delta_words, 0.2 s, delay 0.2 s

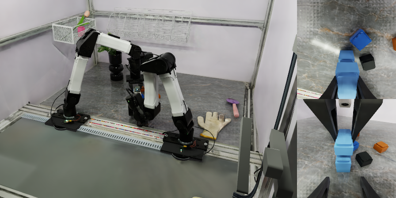R -61 698 1170, -10 26 96, 99 -1 11, 52. L -73 660 1250, 0 100 1, 99 0 11, 31. Camera 735, 0 49 87, 100 0 0

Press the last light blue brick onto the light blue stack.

R left 3 up 5 away 1 tipaway 1 tipleft 1 close 1 L right 0 close 17
